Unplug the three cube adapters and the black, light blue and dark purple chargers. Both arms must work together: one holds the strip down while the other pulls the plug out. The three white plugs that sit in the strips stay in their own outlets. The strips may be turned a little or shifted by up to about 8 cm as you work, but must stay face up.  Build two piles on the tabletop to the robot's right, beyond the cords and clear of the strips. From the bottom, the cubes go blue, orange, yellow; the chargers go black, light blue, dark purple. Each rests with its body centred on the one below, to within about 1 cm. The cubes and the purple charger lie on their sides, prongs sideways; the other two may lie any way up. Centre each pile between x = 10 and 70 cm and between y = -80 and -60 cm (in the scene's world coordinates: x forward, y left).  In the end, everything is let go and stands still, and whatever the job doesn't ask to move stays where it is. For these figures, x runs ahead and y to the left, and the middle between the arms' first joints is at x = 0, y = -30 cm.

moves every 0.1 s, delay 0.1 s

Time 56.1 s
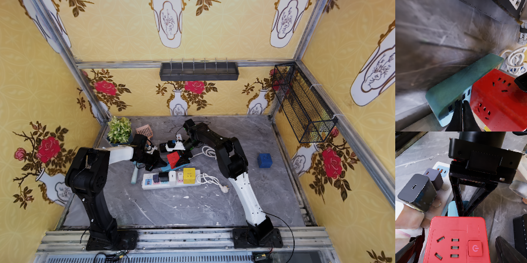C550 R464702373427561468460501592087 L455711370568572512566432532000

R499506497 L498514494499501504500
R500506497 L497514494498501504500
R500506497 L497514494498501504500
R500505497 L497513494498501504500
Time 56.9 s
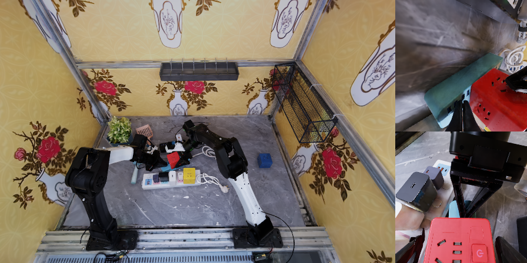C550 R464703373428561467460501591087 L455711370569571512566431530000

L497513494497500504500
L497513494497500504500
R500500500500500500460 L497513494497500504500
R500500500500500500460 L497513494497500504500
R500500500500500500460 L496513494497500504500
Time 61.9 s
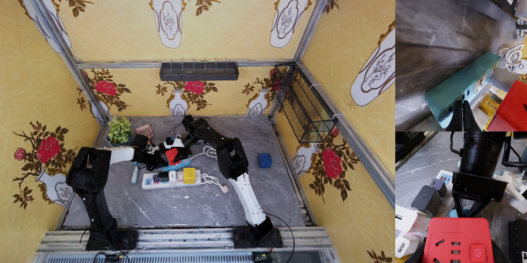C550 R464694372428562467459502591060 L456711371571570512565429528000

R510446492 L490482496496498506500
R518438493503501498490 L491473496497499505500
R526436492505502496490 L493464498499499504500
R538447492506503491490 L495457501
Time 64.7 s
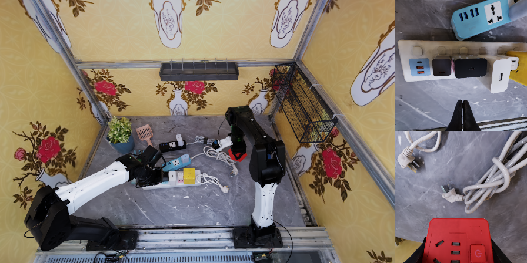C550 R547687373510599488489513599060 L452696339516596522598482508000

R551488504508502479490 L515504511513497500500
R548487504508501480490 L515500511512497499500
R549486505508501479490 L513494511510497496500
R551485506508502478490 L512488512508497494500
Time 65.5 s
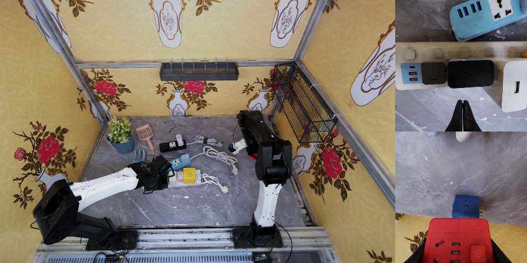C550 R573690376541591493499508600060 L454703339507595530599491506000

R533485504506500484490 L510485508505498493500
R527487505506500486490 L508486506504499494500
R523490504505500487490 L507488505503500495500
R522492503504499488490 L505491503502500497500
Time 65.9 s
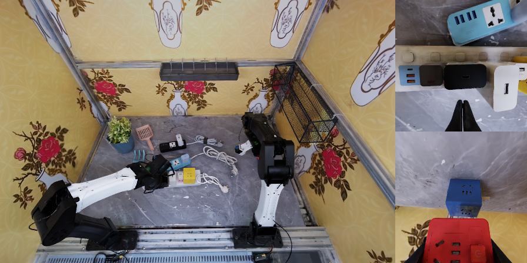C550 R582692377551586495502505600060 L455701341510594533599487508000

R521492503504500488490 L504496501
R518490502503500490490 L502499499
R514491502503500491490
R511493501502499492490
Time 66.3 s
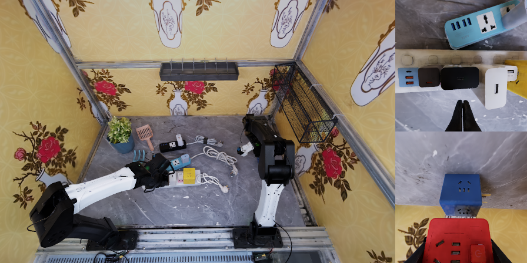C550 R586694378555583496502503600060 L456699342511593535599485508000

R510496500501499493490
R510497500501499493490
R510497500501500493490
R509495500501500494490
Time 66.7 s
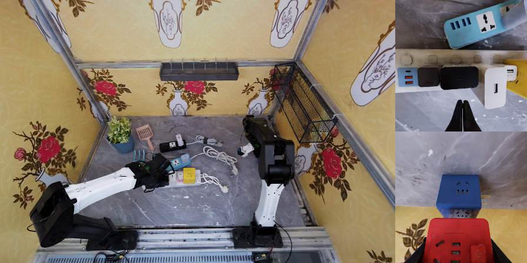C550 R586696378556583497502502600060 L457699342512593535598485508000

R508492500501500494490
R508492499500500494490
R508492498500500494490
R508491498500500494490
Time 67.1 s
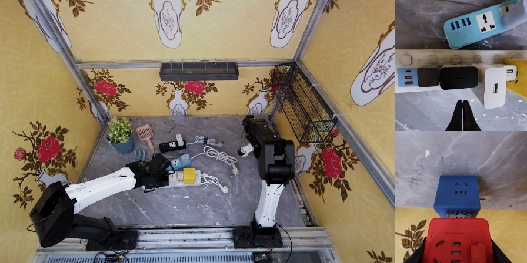C550 R586696379556583498502501600060 L457699342512593535598485508000

R508491498500500494490
R507492499500500495490
R505493498500500496490
R503495499
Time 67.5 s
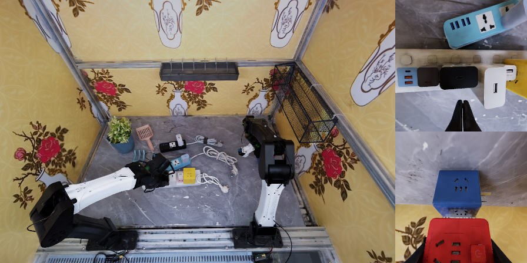C550 R588695379559580498502501600060 L457699342512593535598485508000

R501496499
R500497499
R499497499
R499498499
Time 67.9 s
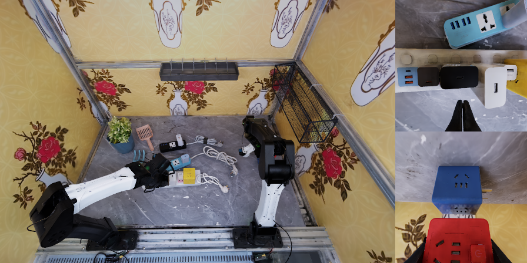C550 R589695378561579498502501600060 L457699342512593534599485508000

R499498499
R499498500
R500498500
R500498500
R500498500
R499498500
hold
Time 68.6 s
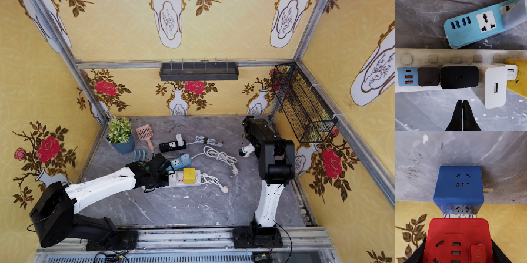C550 R589695378561579498502502600060 L456699342512593534599485508000

hold
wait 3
R499504500
R499507501
R499510501
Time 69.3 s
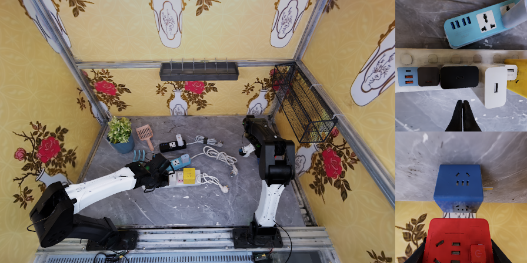C550 R589694378561579498502501600060 L457699342512593534599485508000

R499512503
R500511504
R500511504
R500512504
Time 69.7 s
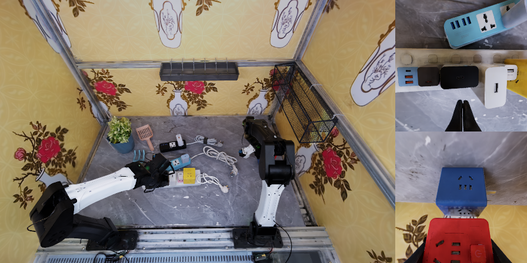C550 R589696377561579497502502600060 L457699342512593534599485508000

R499513504
R499513504
R499511504
R500511504
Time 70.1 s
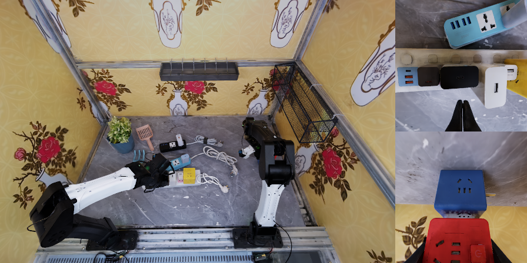C550 R589697377561579498502501600060 L457699342512593534599485508000

R500510504500500501529
R500509503500500501529
R499510503499500501526
R499510503
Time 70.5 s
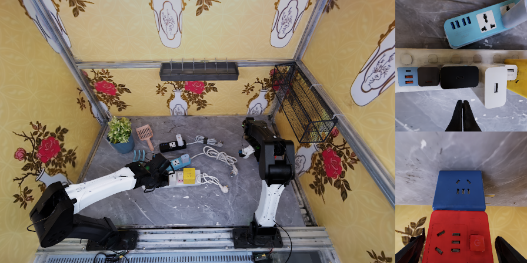C550 R589697378561579499502500600087 L457699342512593534599485508000

R499509502
R499509502
R499507501
R499505501
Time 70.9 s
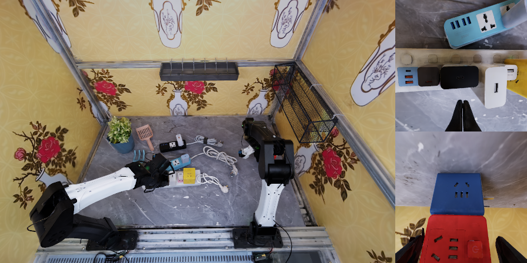C550 R589699378561579498502501600088 L457699342512593534599485508000

hold
hold
hold
hold
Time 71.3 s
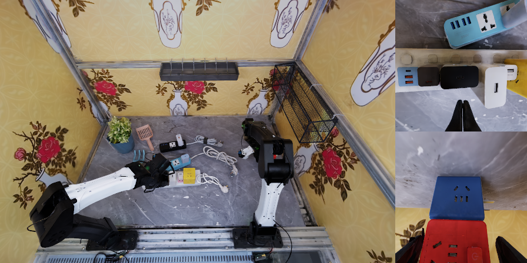C550 R589699378561580498502501600088 L457699342512593534599485508000

R494490500
R489481501
R481472498500500502500
R472467495500500505500
R463472486499500511500
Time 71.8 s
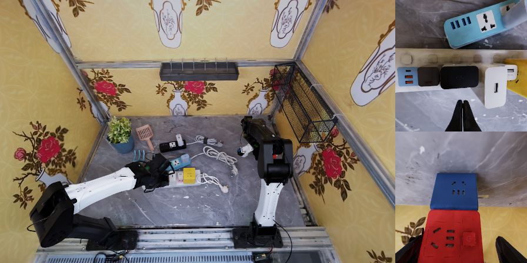C550 R586696379560580498501501600088 L457699342512593534599485508000

R460474478499500516500
R457477473500501521500
R455478471501501524500
R466484477501501519500
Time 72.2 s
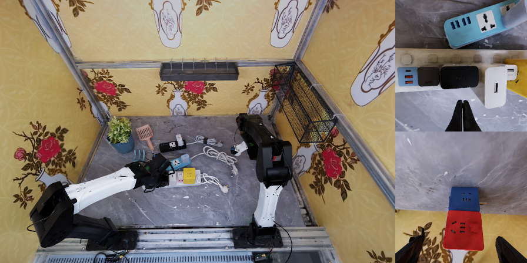C550 R574691376547588498500503600088 L457699342512593534599485508000

R464489475500500520500
R461493473498500522500
R467493476499500518500
R463489476500500520500
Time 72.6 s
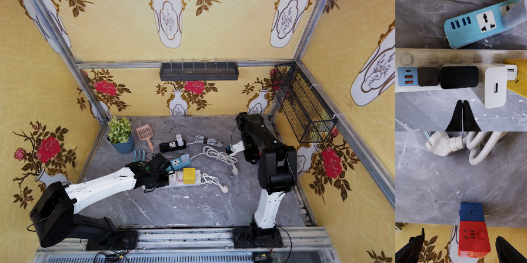C550 R565689370530595498499503600088 L457699342512593534599485508000

R460489474500500522500
R466490478499500518500
R463490476499500520500
R459490475500500522500
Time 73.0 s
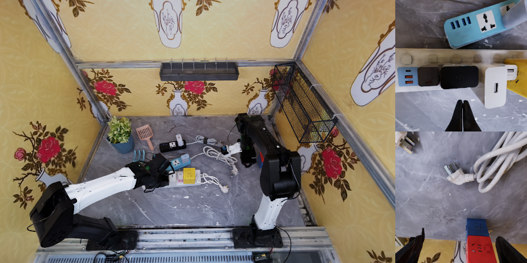C550 R556687365512599497498503600088 L457699342512593534599485508000

R466491477500500519500
R461489479501500521500
R457489481501501523500
R464492484501501519500
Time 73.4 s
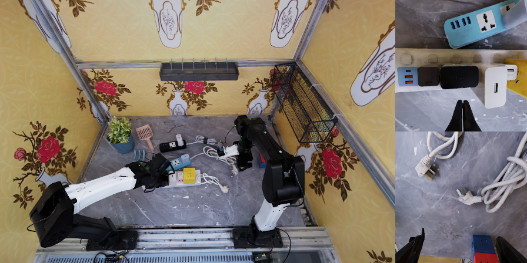C550 R547686359495600496497504600088 L457699342512593534599485508000

R460492486501501522500
R455493489502501524500
R462494491502500520500
R457494494502500522500
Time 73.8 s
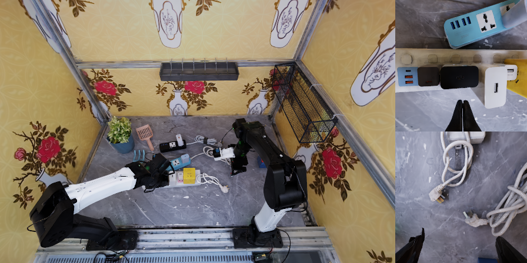C550 R537687355477597494496505600088 L457699342512593534599485508000

R454495497502501524500
R461495496502501521500
R457494497502500523500
R452493498503501525500
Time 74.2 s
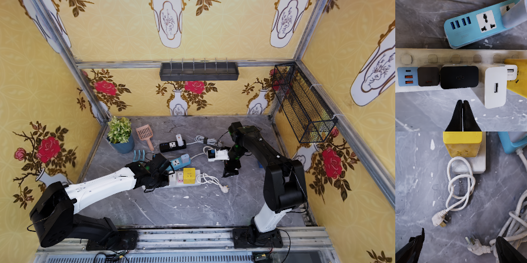C550 R526689353461592493495506600088 L457699342512593534599485508000

R459492498503500522500
R455491498503500523500
R454489501504501525500
R459490500503501522500
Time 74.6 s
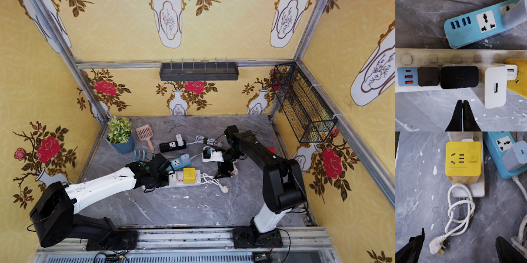C550 R516691352446584492494505600088 L457699342512593534599485508000

R462489500503501522500
R465487502503501521500
R467488501503500520500
R469487500503499518500
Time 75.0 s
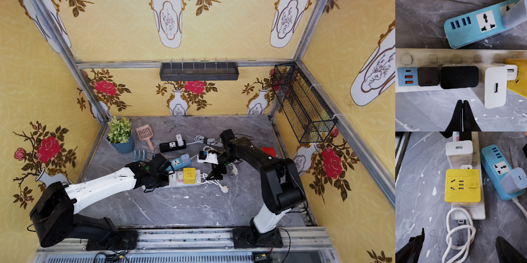C550 R506692352433574493495505600088 L457699342512593534599485508000

R476487501503499514500
R480488500502500512500
R482489499501500511500
R483491497500499511500
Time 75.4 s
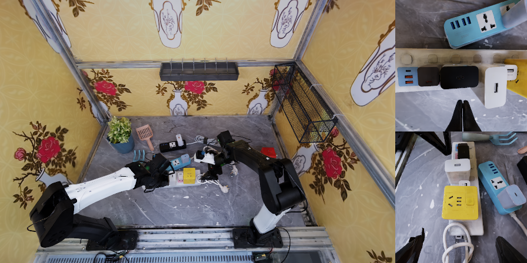C550 R501692352426567494494502600088 L457699342512593534599485508000

R483491497500499511500
R483492497500499510500
R483493496500499510500
R486493497500499508500
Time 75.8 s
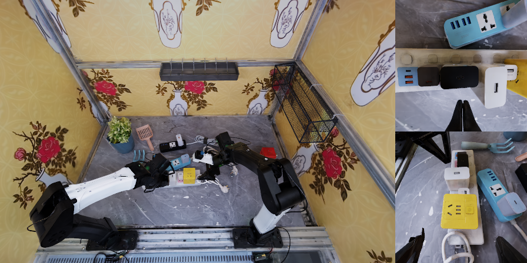C550 R498691352422563495495502600088 L457699342512593534599485508000

R490493497500499507500
R492493498500499506500
R493494496500498505500
R494495496499498504500
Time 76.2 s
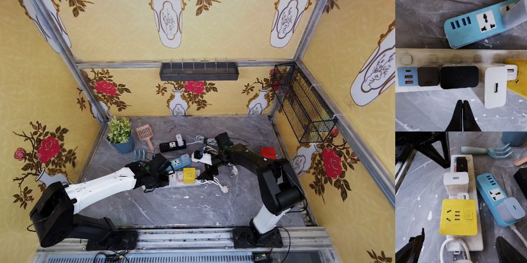C550 R496691352421560495495501600088 L457699342512593534599485508000

R494495495499498504500
R495496496499499504500
R497497497
R499498499
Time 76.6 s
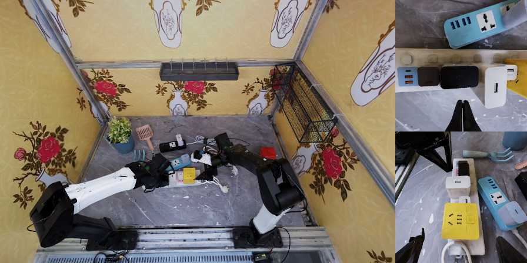C550 R495690351419558494494502600088 L457699342512593534599485508000

R499497501
R500498501
hold
hold
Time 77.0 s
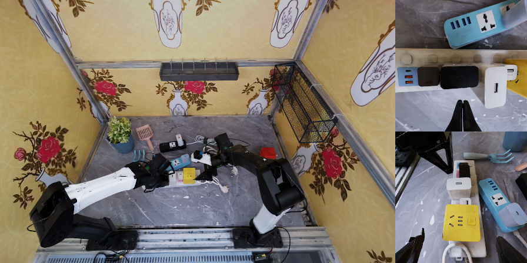C550 R494690351418557493494502600088 L457699342512593534599485508000

R496503500 L501508501
R492508500 L501516502500501500500
R488514500501501499500 L502524504
R486520501 L501530503500502500500
R487524504500503498500 L501528503
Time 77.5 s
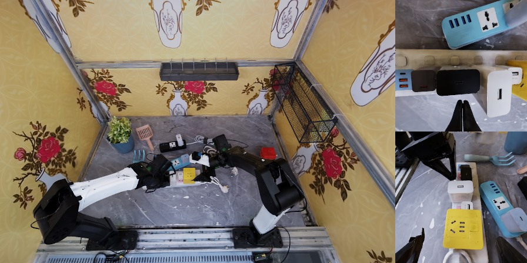C550 R492691350417556493492502600088 L457703342511593534599485508000

R489525506501504498500 L502523503
R493519508502504498500 L502515503501502498500
R494516509502503498500 L501512501
R495514509502503498500 L499511500
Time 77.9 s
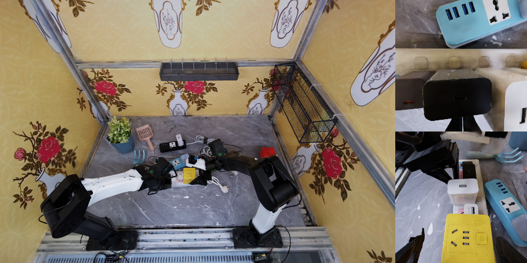C550 R488697349417555492493503600088 L458709343512593534599485507000

R496516507502503497500 L497512498
R497515506502502497500 L496512498
R497515505501502497500 L496512497
R497515505501502497500 L496512497
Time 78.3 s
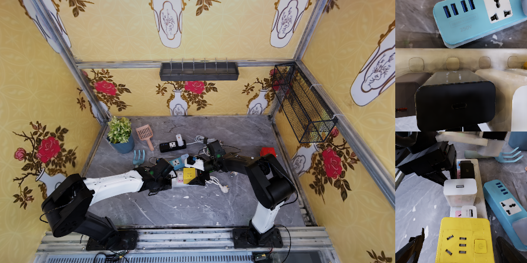C550 R486699350417555493493503600088 L458711343513593535599484506000

R497515505501502497500 L495512496
R499513505501502497500 L494512495
R501511505501503497500 L493512494
R502509504501503497500 L492512493497501502500
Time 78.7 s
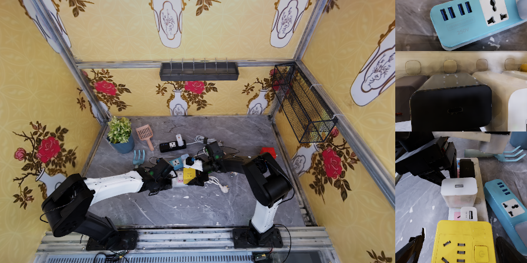C550 R485701350417555493493503600088 L459711344514592536598483506000

R502509504501502497500 L492512493497501502500
R502508504502502497500 L492512492497501502500
R502507504502502497500 L492512492497501502500
R502507503501502497500 L491512492497501503500
